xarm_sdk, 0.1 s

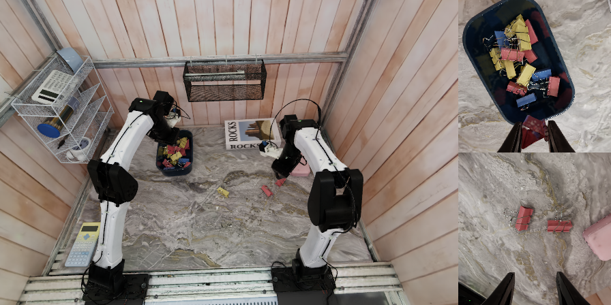R 336 -278 145, 5 7 -100, 74 -67 -1, 43. L 484 154 175, 27 -6 -96, -35 -94 -4, 24. Camera -142 -72 857, 64 -1 -77, -4 -100 -2
right.set_servo_cartesian([336.1, -278.2, 145.0, -179.4, -4.8, 48.0])
right.set_gripper_position(414)
left.set_servo_cartesian([484.0, 154.3, 174.6, -177.8, -15.7, -21.1])
left.set_gripper_position(233)

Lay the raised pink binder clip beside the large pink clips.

right.set_servo_cartesian([344.7, -239.1, 153.9, -176.2, -20.1, 45.6])
right.set_gripper_position(400)
left.set_servo_cartesian([466.1, 126.8, 165.3, -191.7, -11.5, -16.4])
left.set_gripper_position(116)
